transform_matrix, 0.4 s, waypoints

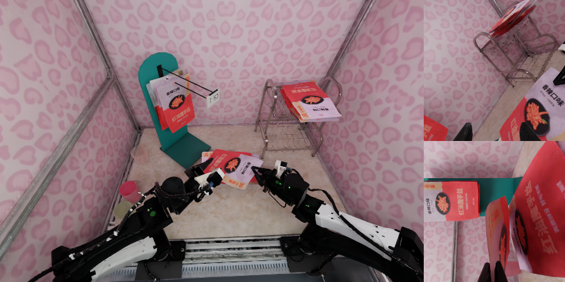R 258 -100 217, 79 59 -15, -9 -13 -99, 3. L 196 77 348, 74 -67 -1, -52 -58 -62, 43. Camera -145 95 870, 66 -2 -75, -3 -100 0
right matrix: 0.600 -0.093 0.794 0.258 -0.799 -0.126 0.589 -0.100 0.045 -0.988 -0.149 0.217; gripper: 0.003
left matrix: -0.413 -0.525 0.744 0.196 -0.468 -0.578 -0.668 0.077 0.781 -0.625 -0.007 0.348; gripper: 0.043

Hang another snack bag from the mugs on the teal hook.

right matrix: 0.515 -0.029 0.857 0.259 -0.856 -0.076 0.512 -0.103 0.050 -0.997 -0.064 0.259; gripper: 0.000
left matrix: -0.413 -0.474 0.778 0.193 -0.520 -0.578 -0.629 0.067 0.747 -0.665 -0.008 0.333; gripper: 0.044
